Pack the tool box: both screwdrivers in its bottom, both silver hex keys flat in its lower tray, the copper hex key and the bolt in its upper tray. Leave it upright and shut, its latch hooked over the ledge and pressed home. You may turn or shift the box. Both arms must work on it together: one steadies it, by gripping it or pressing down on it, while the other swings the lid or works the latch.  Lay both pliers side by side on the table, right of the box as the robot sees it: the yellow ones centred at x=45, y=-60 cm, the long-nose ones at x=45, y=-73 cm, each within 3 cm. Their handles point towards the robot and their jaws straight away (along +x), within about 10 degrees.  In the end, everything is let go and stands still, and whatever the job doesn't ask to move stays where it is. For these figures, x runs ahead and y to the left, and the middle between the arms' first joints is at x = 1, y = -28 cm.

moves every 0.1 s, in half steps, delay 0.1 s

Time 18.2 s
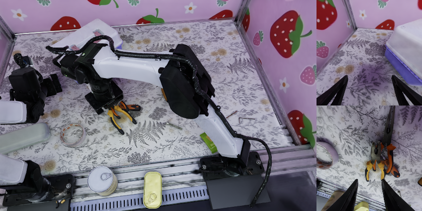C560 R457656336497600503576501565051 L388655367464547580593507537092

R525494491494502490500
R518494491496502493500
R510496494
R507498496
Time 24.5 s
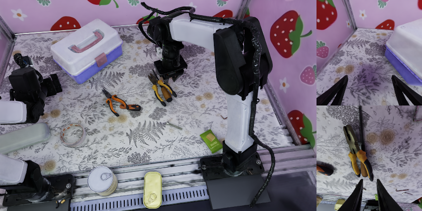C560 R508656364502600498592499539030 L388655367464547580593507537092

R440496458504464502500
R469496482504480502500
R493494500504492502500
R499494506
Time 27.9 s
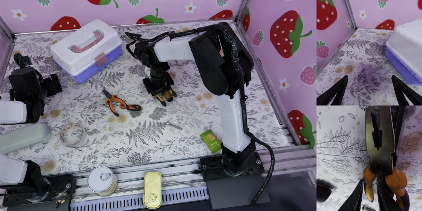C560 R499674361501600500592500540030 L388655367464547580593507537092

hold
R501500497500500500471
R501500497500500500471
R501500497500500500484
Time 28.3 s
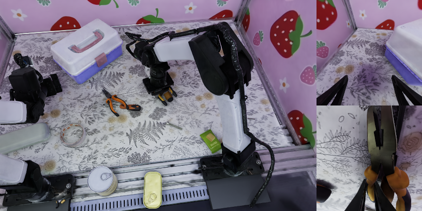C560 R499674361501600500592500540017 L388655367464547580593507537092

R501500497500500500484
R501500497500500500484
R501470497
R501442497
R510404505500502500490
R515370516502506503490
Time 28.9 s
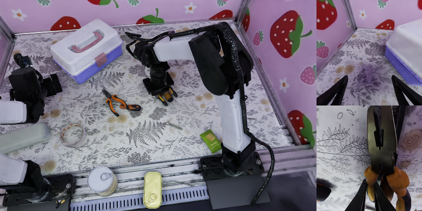C560 R501672360503600496592498540017 L388655367464547580593507537092

R555374552506518506490
R597392580509530506490
R637432598505540504490
R649458602504540502490
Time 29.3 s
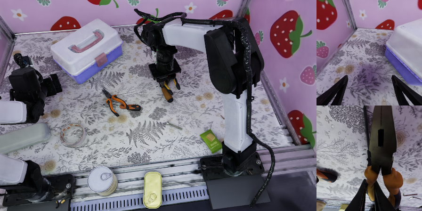C560 R512660370501600497597500525017 L388655367464547580593507537092

R639474601506534501490
R628488603507530503490
R614508596506524501490
R607516585504520500490
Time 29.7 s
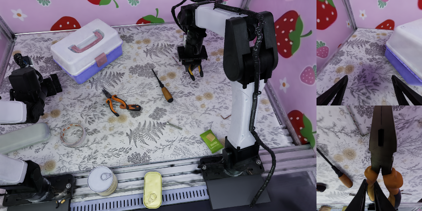C560 R535660385500600497600500503017 L388655367464547580593507537092

R576526566506512501490
R551534553507506500490
R524540537508500502490
R508546531510498501490
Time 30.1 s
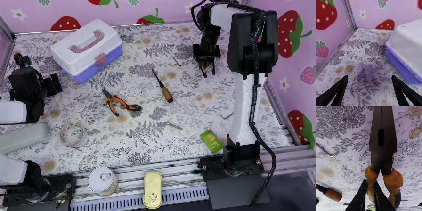C560 R546667391500600495600499494017 L388655367464547580593507537092

R504540524510498501490
R503534519507498500490
R504516521508498502490
R504504521508498502490
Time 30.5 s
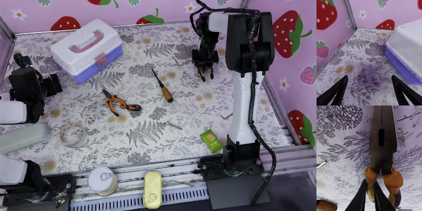C560 R546674392500600495600499495017 L388655367464547580593507537092

R505496518508498502490
R504494517507498500490
R504496517507498500490
R504496517507498500490
R502496518507498500490
R501496516507498500490
R503496515507498500490
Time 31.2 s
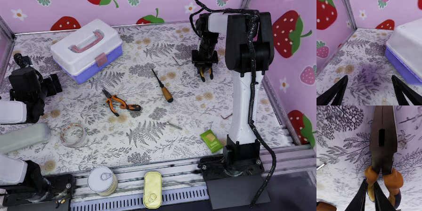C560 R546675392500600496600499496017 L388655367464547580593507537092

R503496515507500500490
R503496515507500500490
R502496511
R503496501
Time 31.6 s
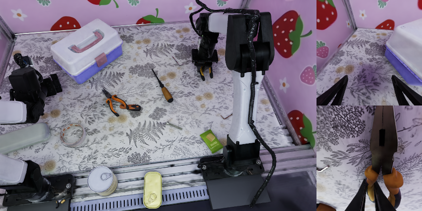C560 R546674395500600500600500496017 L388655367464547580593507537092

R502498492
R502498489
R502498489
R502498489
R502498489
R501498490
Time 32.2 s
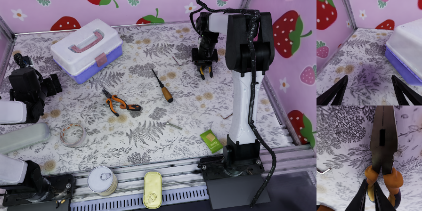C560 R546674395500600500600500496017 L388655367464547580593507537092

R502498492
R501498494
hold
hold
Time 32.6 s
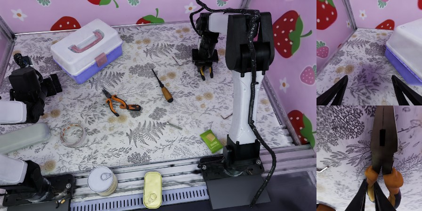C560 R546674394500600499600500496017 L388655367464547580593507537092

hold
hold
R498498501501500502522
R498498501501500502522
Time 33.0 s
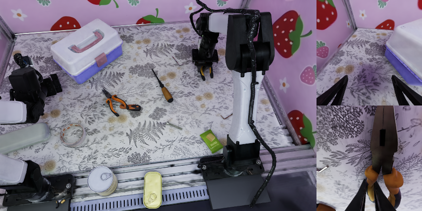C560 R546674394500600499600500496019 L388655367464547580593507537092

R498498501501500502519
hold
hold
hold
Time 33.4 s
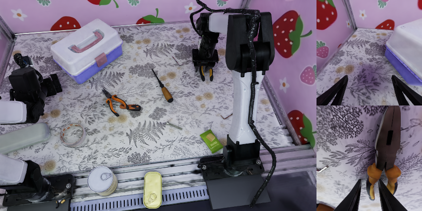C560 R546674394500600499600500496037 L388655367464547580593507537092

R498466501
R500434500
R471408485500496500500
R442394473503494501500
R400408445500488500500
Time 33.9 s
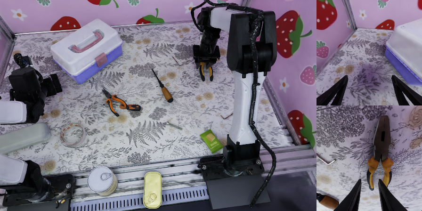C560 R545664393500600500600500497037 L388655367464547580593507537092

R366430422497484499500
R351454413494482499500
R356472405494484499500
R361484406493486497500
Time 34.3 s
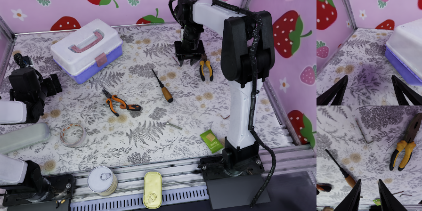C560 R521654382499600501599500511037 L388655367464547580593507537092

R363488410494488499500
R361490413496488498500
R359488417497490499500
R355492422500490500500
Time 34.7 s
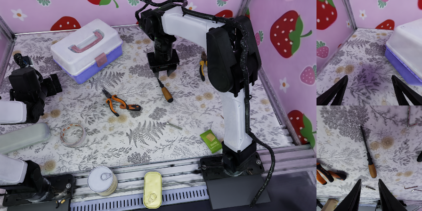C560 R497651367500600500597500523037 L388655367464547580593507537092

R355510422496492498500
R357534418494494494500
R359546417493494493500
R368556421493496493500
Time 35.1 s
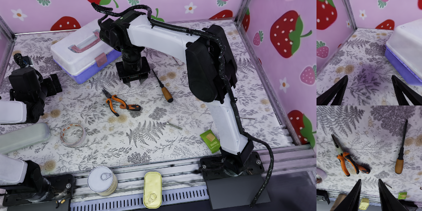C560 R472651354498600501595502532037 L388655367464547580593507537092

R377560427494498494500
R423576450496502493500
R463588472496504493500
R491586489496506493500
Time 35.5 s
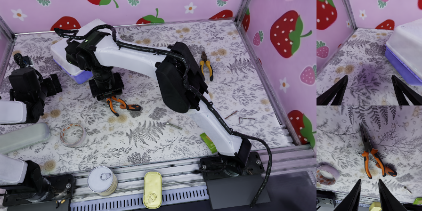C560 R457657345498600501593501536037 L388655367464547580593507537092

R497582502497506495500
R493578504
R492576503
R494562502
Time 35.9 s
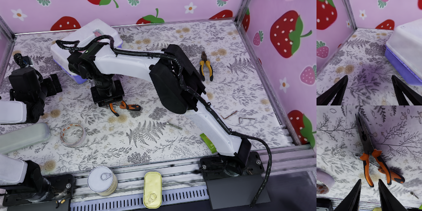C560 R457666344500600500594500534037 L388655367464547580593507537092

R496548500
R497538499
R499536498
R501536497497502495500
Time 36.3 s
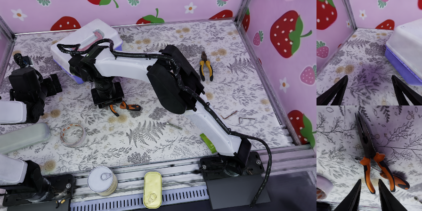C560 R456668345499600501594501534037 L388655367464547580593507537092

R502532496
R502520496
R501506497
hold
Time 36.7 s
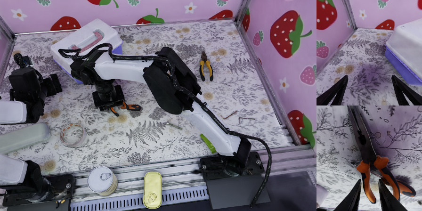C560 R456672344501600499594499533037 L388655367464547580593507537092

hold
hold
R500498500500500500463 L514452510496510500467
R500498500500500500463 L527404520490520499467
R500498500500500500483 L549366535487534499482
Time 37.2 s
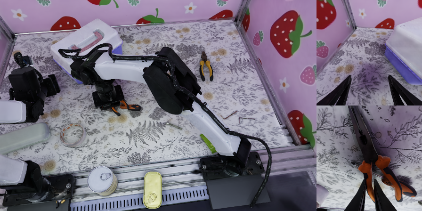C560 R456672344501600499595500533013 L389650369466548581593508535060

R502498499500498500489 L565362542480546499500
R502498499500498500489 L587430539462562501500
R502498499500498500489 L607488541449574502500
R502470499 L622526545446584501500
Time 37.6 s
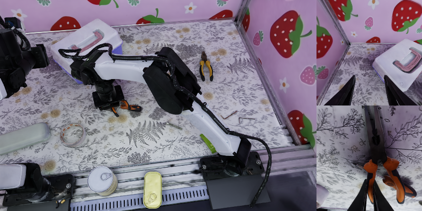C560 R456672344501600499595500533012 L397624380485549586599509512060

R502442499 L629542548449588502500
R519412507501500502490 L631544549458592501500
R532390517502502503490 L632542550466594498500
R583404537505506504490 L635538551473594496500
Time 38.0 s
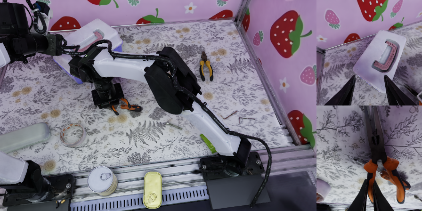C560 R457668344503600498595498533012 L412628391514564575596509475060

R621412555508510509490 L636536553477594494500
R649430566509512511490 L601526523484570494500
R646444575513510513490 L563516495487546494500
R632462579517510515490 L531510471490524495500
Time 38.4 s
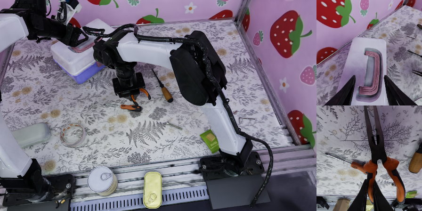C560 R483659352504600496597497523012 L429633402542570557578504438060

R627470575517508515490 L520500480492514495500
R630474576518510512490 L516498487497510495500
R632472579519512511490 L513496491498508497500
R632474579521514510490 L508496495498506497500
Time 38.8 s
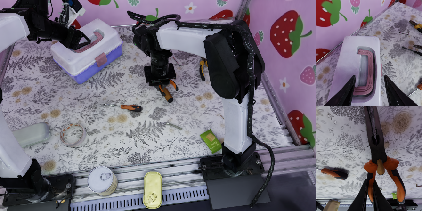C560 R507659362501600498599499512012 L431633400545571554575501434060

R634478578522514508490 L506498498
R635480577520514506490 L503500501
R638482578521514503490 L502504499
R640484577520514501490 L500508500
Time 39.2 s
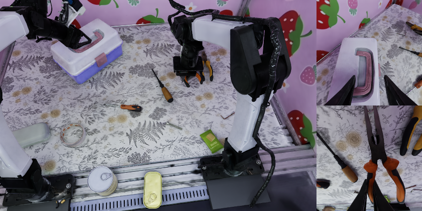C560 R531659372499600501600501498012 L432632399547571553574501433060

R641484575521514499490 L498506501
R629486571521512499490 L498506501
R618490569518508498490 L498504501
R609494573517506496490
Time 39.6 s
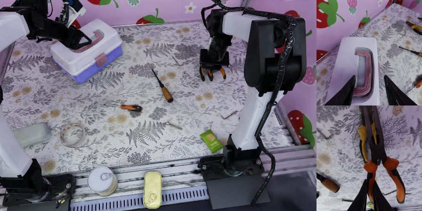C560 R554659380499600506599501485012 L432633399547571552574500433060

R608498575516504495490
R611500576516504495490
R614498574516506495490
R588514562516502495490
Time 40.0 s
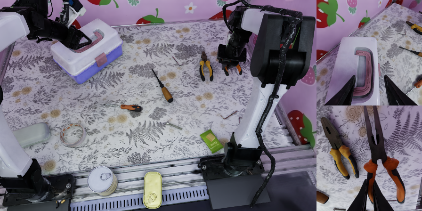C560 R572662388501600508598501478012 L432633399547571552574500433060

R559528550514500496490
R527542535511496495490
R508548531511494495490
R505544526511496495490
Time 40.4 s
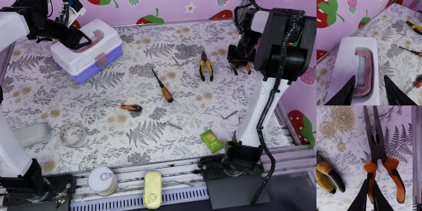C560 R580669391502600509597500477012 L432633399547571552574500433060

R504536521509496496490
R504518524511498498490
R504504524512498497490
R502496522511498498490
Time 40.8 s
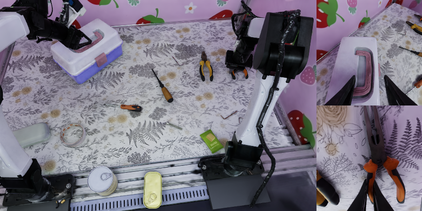C560 R580674392503599510597500477012 L432633399547571552574500433060

R503494519509498496490
R502494518508498497490
R504494517508498497490
R503494515506498498490
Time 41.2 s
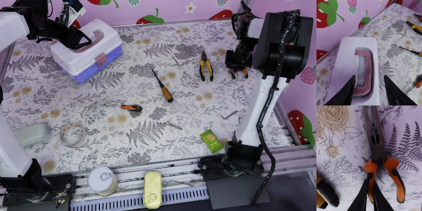C560 R580674393503599512597500477012 L432633399547571552574500433060

R500494512
R500496507
R499496506
R500496504
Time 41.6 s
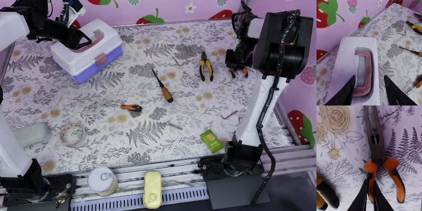C560 R580674394503599513597500478012 L432633399547571552574500433060

R499496503
R499496503
R499496503
R499496503
R501496502
R501496502
R501496502
R501496502
R501496502
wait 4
R500500500500500500522 L505520497
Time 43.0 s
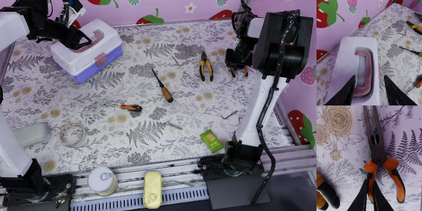C560 R580674394503599514598500478012 L431633399547571552574500433060

R500500500500500500522 L507540496
R500500500500500500518 L506550494
R500502496 L507548493
R500480496 L507536500
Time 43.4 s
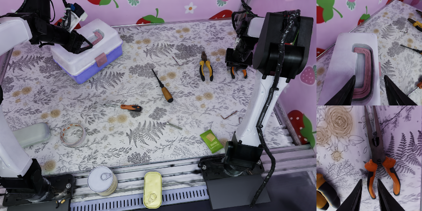C560 R580673395503599514598500478033 L432638398547572552574500433060

R500458496 L507532503
R500430496 L506534501
R500410496 L506536501
R499428491 L504530500
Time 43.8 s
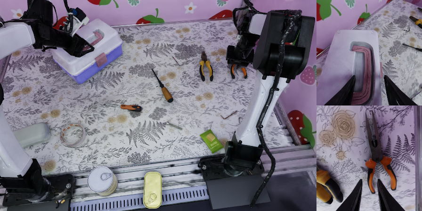C560 R581667396503599515598500478033 L432642399547571553574501433060

R499458487 L504520500
R497488481 L505514497
R496500483 L505510497
R497500488 L504512495
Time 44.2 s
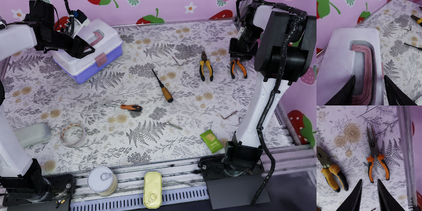C560 R580661395503599515598500478033 L432643399547571553574501433060

R500498493 L506512494
R500498496 L504512495497502499476
L502508496497500499476
L502506496497500499487
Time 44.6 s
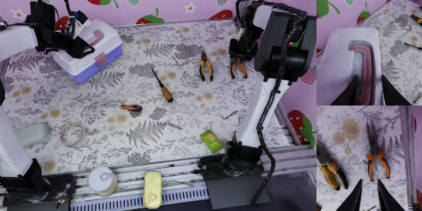C560 R580661394503599513598500478033 L433644399548570553574501432040

L496506498
L498506497
L498506497
L498506497498500501506
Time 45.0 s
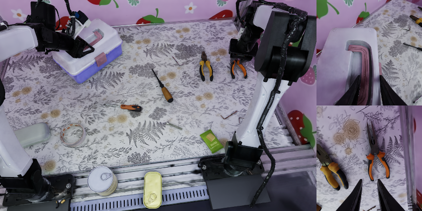C560 R580661394503599514598500478033 L433644399548570553574501432040

L498506497
L496506498
L498506497
L498506497
L499506498
L498506497
L501506497
L501506497
L499506498
L498506497
L498506497
L499506498
L512502497498496501500
L528498496500492500500
L544498495500488500500
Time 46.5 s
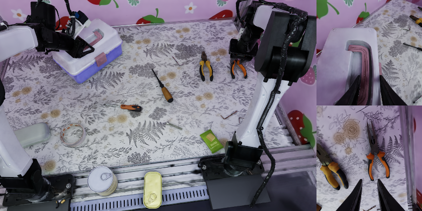C560 R580661394503599514598500478033 L433644399547570554574501433040

L561496492500484500500
L576496489497482499500
L584496486497480499500
L589496483496478498500
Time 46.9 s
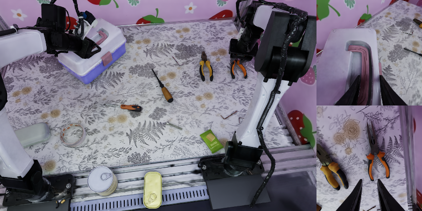C560 R580661394503599514598500478033 L442644399541570558580503440040

L588494481496476498500
R457494499514476507536 L587494480495476496500
R500500500500500500536 L500500500500500500500
R500500500500500500520 L500500500
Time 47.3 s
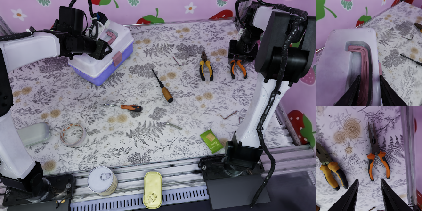C560 R578662392502599514598501482068 L452644398536570562584504446040

R511496514 L487500501500506500500
R505510504 L491500501
R506512501 L491500501
R506512501 L491500501
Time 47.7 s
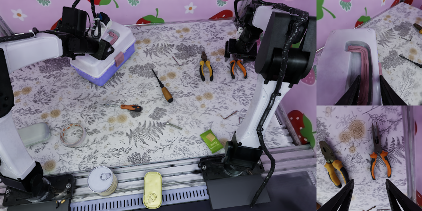C560 R578660394503599516598501482068 L451644398538569561583504445040

R482508502503490505500 L498492501497498495500
R460506500511478510500 L505484504494496490500
R440502498519466514500 L524484501494490490500
R425488501524458518500 L544484498494486490500
R417474515532452520500 L557484496495480492500
R414472522535452521500 L569484493496478491500
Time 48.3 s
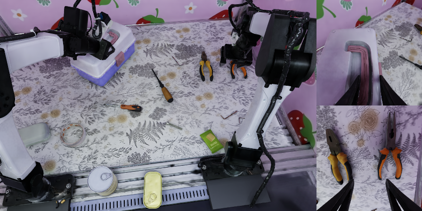C560 R570662391493597522600507497068 L453644398535570562586503449040

R414478518535452521500 L576484492496480491500
R413482516533452522500 L578484492498482489500
R412482514535450521500 L581484493498484489500
R411480517536450522500 L581482493499484491500
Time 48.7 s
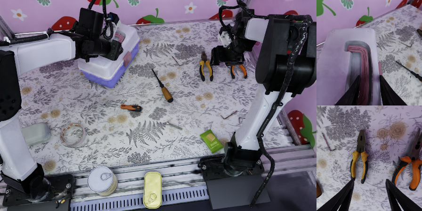C560 R561661391481594530598514517068 L461644397529570565590503457040

R410480515536450522500 L583484492499484491500
R410480515537452524500 L582484490499484491500
R409480514538452526500 L574486490500488493500
R408478512540452524500 L566488491501490497500
